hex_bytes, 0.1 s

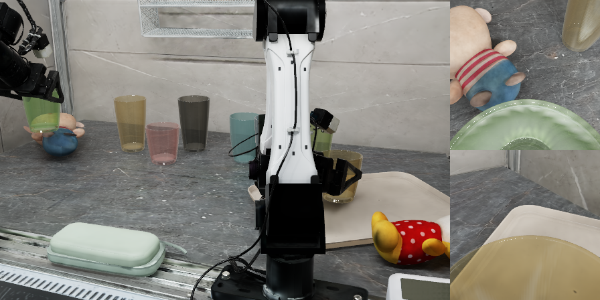R 230 336 901, 84 19 51, 53 -6 -85, 79. L -412 225 1070, 24 67 70, 95 0 -32, 83. Camera 403, 0 31 95, 100 0 0

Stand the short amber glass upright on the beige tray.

7DF801802800800800943800800800800800800882
